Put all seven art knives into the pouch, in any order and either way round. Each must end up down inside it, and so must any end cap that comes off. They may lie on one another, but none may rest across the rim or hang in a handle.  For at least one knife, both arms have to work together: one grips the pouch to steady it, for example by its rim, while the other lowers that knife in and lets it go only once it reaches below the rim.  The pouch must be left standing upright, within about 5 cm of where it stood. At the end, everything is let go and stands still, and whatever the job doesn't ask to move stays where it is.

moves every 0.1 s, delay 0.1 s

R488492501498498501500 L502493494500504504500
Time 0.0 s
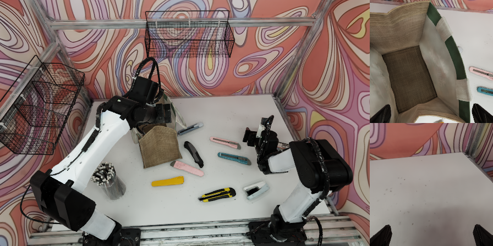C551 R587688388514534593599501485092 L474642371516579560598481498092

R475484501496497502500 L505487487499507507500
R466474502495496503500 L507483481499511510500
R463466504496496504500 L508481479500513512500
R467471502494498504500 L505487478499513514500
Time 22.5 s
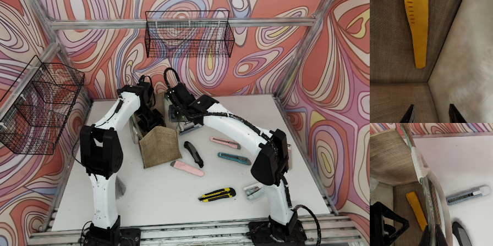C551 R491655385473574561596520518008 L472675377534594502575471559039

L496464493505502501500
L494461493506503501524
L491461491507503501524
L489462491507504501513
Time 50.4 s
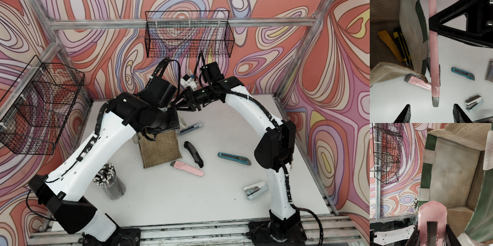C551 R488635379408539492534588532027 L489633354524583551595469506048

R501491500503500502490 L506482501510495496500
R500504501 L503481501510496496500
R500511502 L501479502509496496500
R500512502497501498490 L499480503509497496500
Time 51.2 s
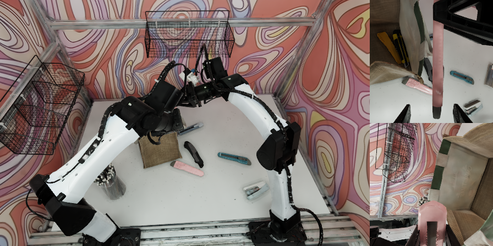C551 R488631378407536493532588536027 L490632353523580556594467508048

R501504502 L500487501505499497500
R500503502 L501495502
R500502501 L501501502
R500502501 L501503501
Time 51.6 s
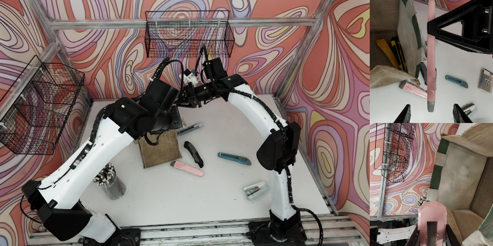C551 R488632378407537493532588535027 L490628354525576560593464507048

R500502501 L501504500
L501504500
L501504500
L501503500
L501503500
L501503500
L501503500
L501503500
L501502500
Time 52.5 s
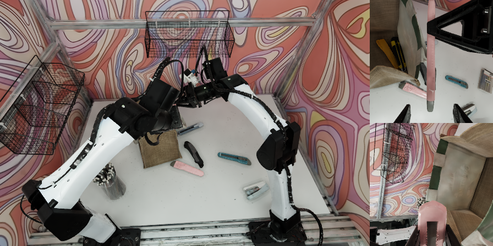C551 R488632378407537494533588535027 L490628354525576560593464507048

hold
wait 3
L502506504
L503511509
L505517513
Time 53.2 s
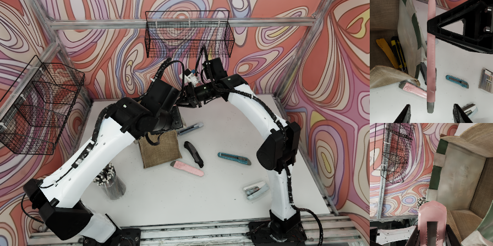C551 R488632378407537494533588535027 L491630354524577559593465507048

L506517516
L507516518
L506514520
L506513520
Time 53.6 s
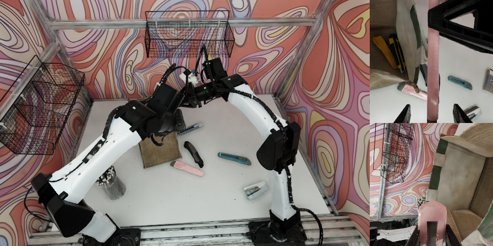C551 R488632378407537494533588535027 L493636357524578558594466508048

L506512519
L504506515
L502501510
L500498507
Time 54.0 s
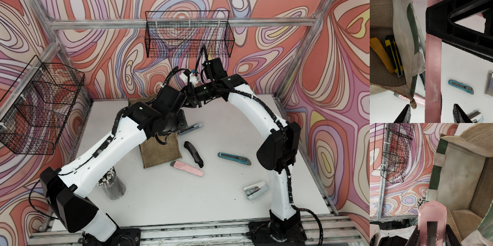C551 R489632378407537494533588535027 L494641361524578558593465508048

L499498505
L498498505
L498499504
L498499503501501500493
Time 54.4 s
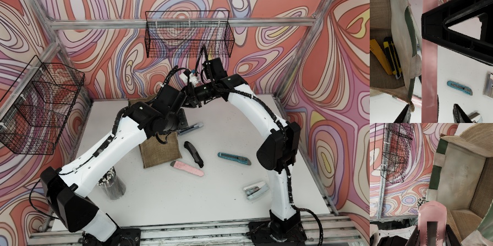C551 R489632378407537494533588535027 L494640362525577559593464508048

L499500502501501500493
L499500501500500500486
L500499500500500500486
L500498500500500500486
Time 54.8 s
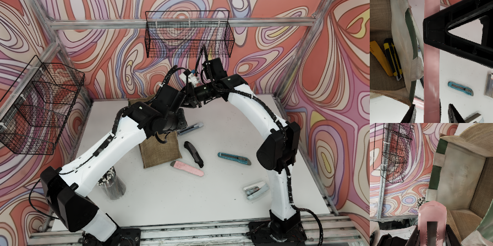C551 R488632379407537494533588535027 L494641363525577559593465507033

L500498500500500500486
L500498500500500500486
L500498500500500500488
L499498500500499500491
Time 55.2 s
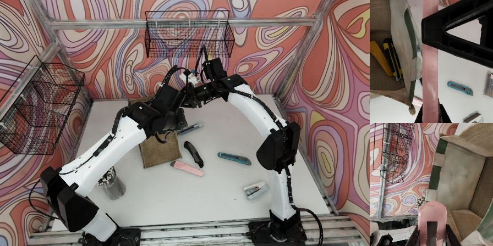C551 R488632379408537493533588535027 L494641363525577559593464507014

L499498500500499500494
L499498500500499500495
R500499500500500500518
R500499500500500500518
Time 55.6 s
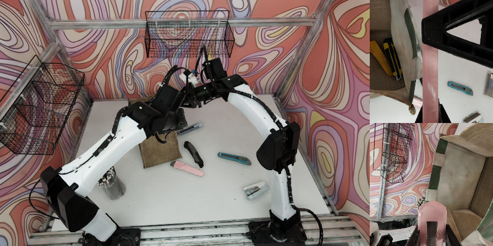C551 R488632378407537493533588535029 L494641362525577559593465507014

R500499500500500500513
hold
hold
hold
R514494501
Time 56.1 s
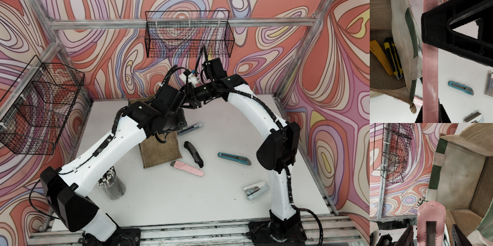C551 R488632378408537493533588534044 L494641362525577558593465507014

R527489501
R539485501
R546482500
R537483495502497501500
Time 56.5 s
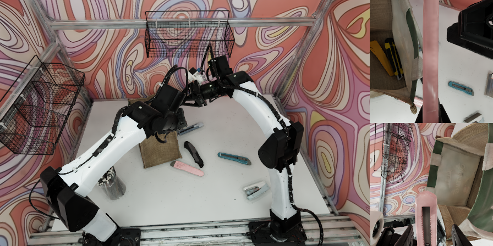C551 R498630381408538495535588533044 L494641362524577559593465507014

R535492487505495498511 L495494502500502501490
R536501482507493495511 L490490504498503502490
R532507482506494494506 L488489504498504503490
R535510481509493493500 L482491505495507506490
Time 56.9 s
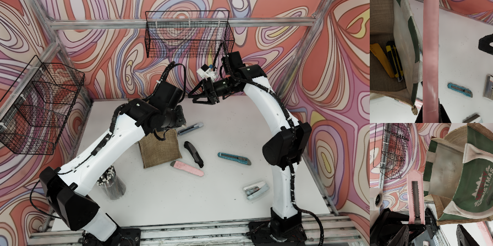C551 R507630381409541495537586536055 L492637364524576560593464508014

R536514480512492491500 L477495504492510508490
R533515479512492490500 L476497503491511509490
R533518477514492488500 L471502504489513510490
R532520476515491487500 L469506504487516511490
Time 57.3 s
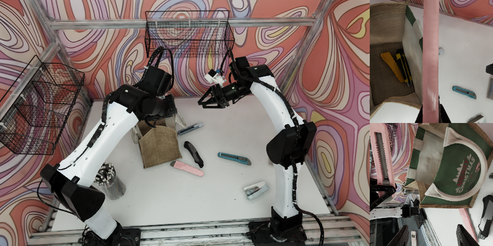C551 R518637378414550493542579546055 L483631370522579557595470506014

R528516478514492488500 L473508503487515510490
R528517481515491488500 L471514503486517511490
R529520482515491487500 L471517502486518511490
R526519482513491488500 L474516501487517509490
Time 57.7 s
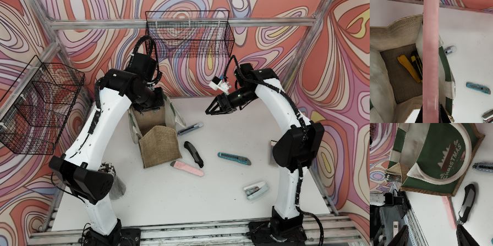C551 R525644374420559493546569556055 L474631375519585549597478500014

R528521482514490487500 L484515496489513506490
R530523482516489486500 L496511488492511504490
R526518484513491488500 L503507486494509501490
R527519486515490487500 L505504489496507500490
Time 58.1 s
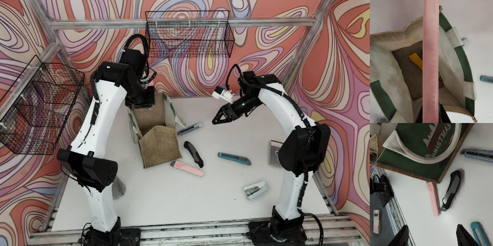C551 R533654369429570492548556567055 L466634377517590541599485494014

R528522486516489487500 L505503491496505499490
R524519486513490489500 L505503492497505499490
R526521487514490488500 L504502493498504499490
R527523488515488487500 L503502496
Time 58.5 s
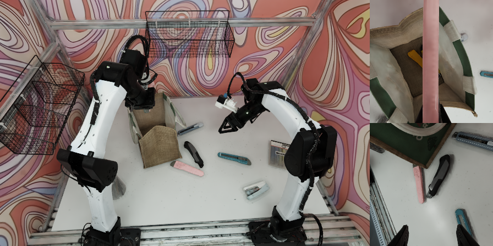C551 R539661367437577493547545576055 L467634376518590539598484491014

R524519488513490488500 L502502497
R526520489514489487500 L501501497
R527523488515488486500 L500501498
R524519489512490489500 L500500498
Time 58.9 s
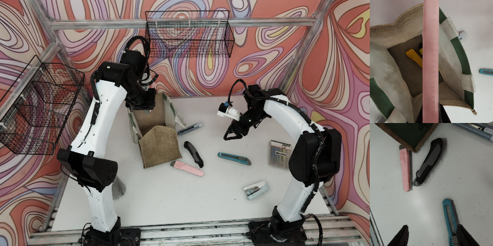C551 R546670364447585497542529586055 L468635376519591537598483490014

R525519490512490489500 L500498499
R524518492512490489500 L500496499
R523519489511490489500 L500496499
R517511492509492491500 L500496499
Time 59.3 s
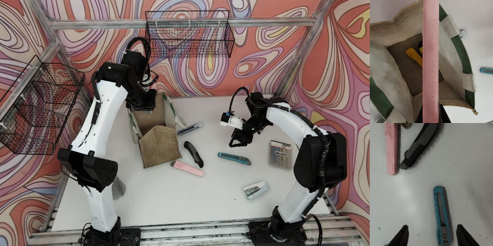C551 R552677362455589500537519591055 L468636375519591537598483489014

R515509494509493493500 L500497500
R515508494508494493500 L499498500
R515509491506495494500
R513507492505495494500
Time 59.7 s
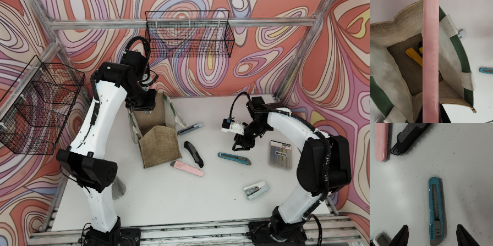C551 R555681361461592503532510594055 L468635375520591537598483489014

R512505493505496495500 L500499502
R511504492505496495500 L500500502
R511504491504496496500
R511504491504496496500
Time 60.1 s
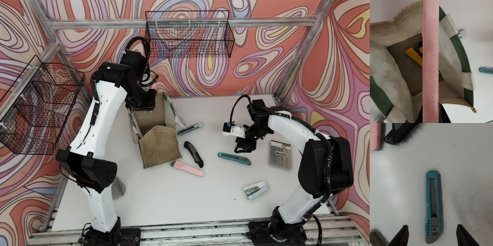C551 R558684360465593506529505596055 L468635375520591537598483489014

R509503492503497496500
R507501492502498497500
R505499493
R504499493
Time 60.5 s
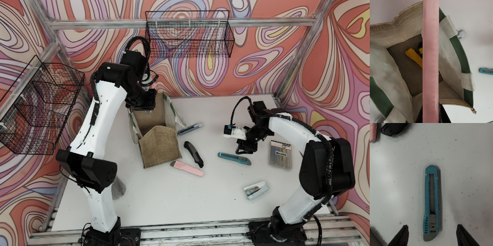C551 R559685360467594507527503596055 L468635375520590538598483489014

R504499492
R504498491
R504498492
R503499495
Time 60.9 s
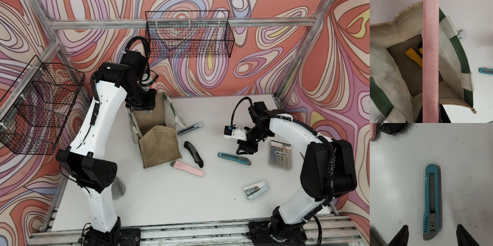C551 R560685359467594508526500597055 L468635375520590538598483489014

R502501497
R501502497
R500501497
R500501498
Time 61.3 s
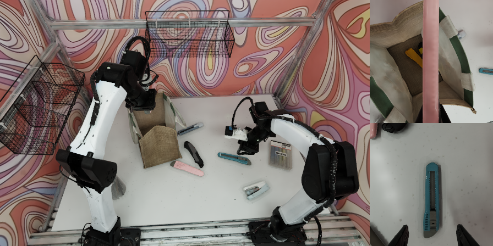C551 R560684358468594508526500597055 L468635375520590538598483489014

hold
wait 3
L497509503497501502490
L495518506496503504490
L493527509494504505490
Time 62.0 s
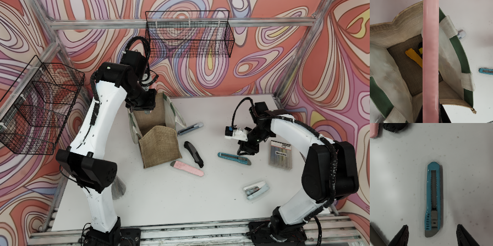C551 R560685358468594508526501597055 L468635375520591538598483489014

L493536511492505507490
L492540514491505507490
L493541514491506507490
L495540513491506506490
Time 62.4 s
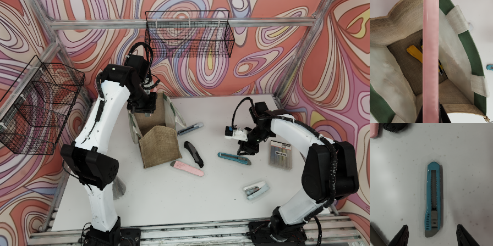C551 R560685358468594508526501597055 L467644377517594530598487486014

L496539511491505506490
L499540510491504506490
L501542508490502506490
L503543506490501505490
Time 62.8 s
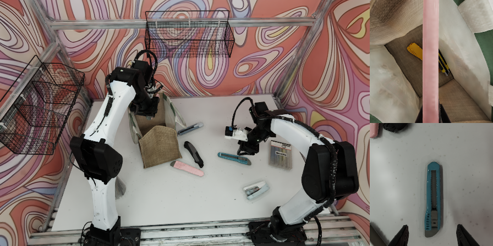C551 R560685358468594508526501597055 L467652380514596523598489484014

L505543505490500505490
L505542503490499504490
L506542502491498504490
R489510504499500496500 L505543499491497503490
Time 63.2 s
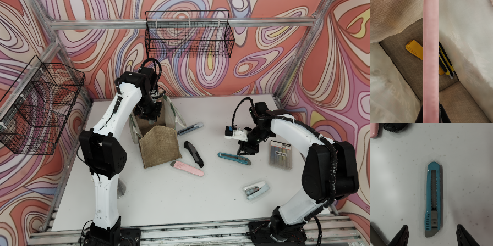C551 R560685358468594508526501597055 L468664381511598515598491485014

R479520507498499492500 L503544498491496503490
R475523509497499491500 L502538498492497503490
R474526514499500490500 L501538498493497502490
R476523520501501490500 L500540496493497501490
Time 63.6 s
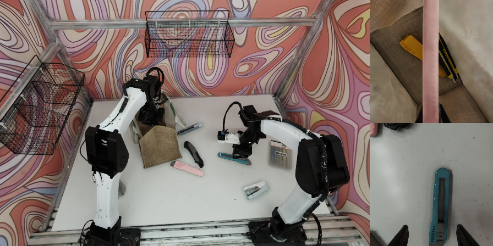C551 R555692356474597501523505597055 L468672381510599510599491488014

R479519521503502491500 L500537495493498501490
R483522518504502494500 L499537495494497501490
R489523515504503496500 L499536496495496501490
R493519513504502498500 L498534495494496501490
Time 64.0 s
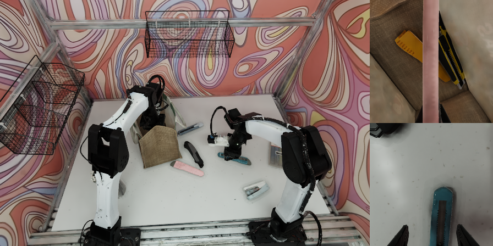C551 R549700359483598499522504597055 L468682380509599506599492491014

R495519509503502499500 L498530495495495501490
R496517505 L498527496496495501490
R496515505 L497528494495494501490
R495513505 L497523495495495501490
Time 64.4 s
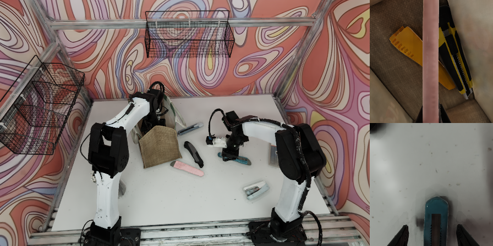C551 R548705361484599501524503597055 L468689379508600504600492495014

R495509505 L497520496496495501490
R496506504 L498519495496496502490
R496504502 L497520493495496502490
R497503501 L497519494495496502490
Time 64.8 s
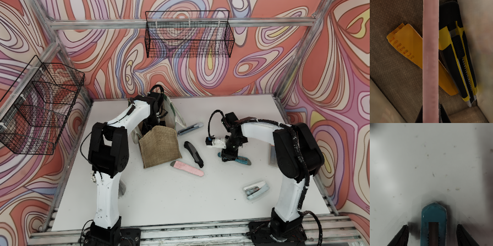C551 R548707362483599502524502597055 L468693378508600504600492499014

R497503501 L497519494495496502490
R497503501 L497518493495497502490
R497503501 L497516493494498502490
R499502500 L497514493494499502490
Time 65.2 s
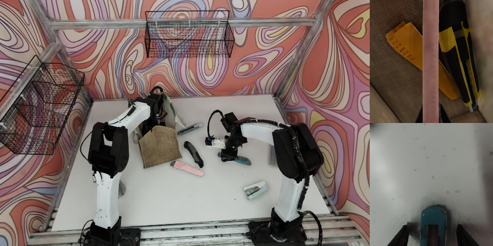C551 R547707362483599503524501597055 L468695378508600504600492502014

R499502500500500500493 L497512494495499502515
R499502499500500500493 L497512494495499502515
R499502499500500500486 L497512494495499502512
R500502498499499500486 L497511494495500502500
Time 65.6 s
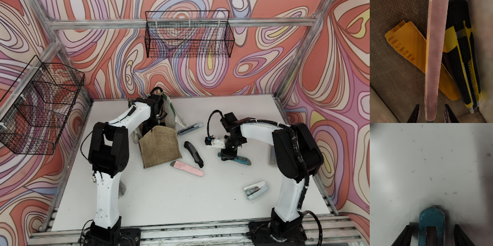C551 R547707363484599504525500597044 L468696378508600503600492503027

R500502497499499500486 L497508494496500501500
R501502498499500500486 L499505495497500501500
R501502498499500499486 L499505495497500500500
R501502498499500499486 L499505495497500500500
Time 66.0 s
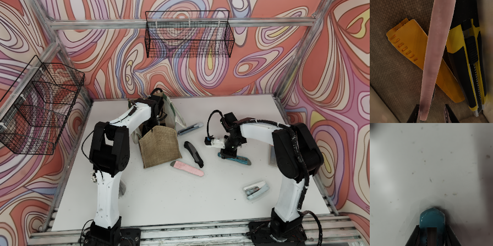C551 R547707363483599504525500597027 L467697378506600503600494503027

R501502498499500499486 L499505496
R501502498499500499493 L500505495
R501502498499500499493 L500504495
R501502498499500499493 L500504496
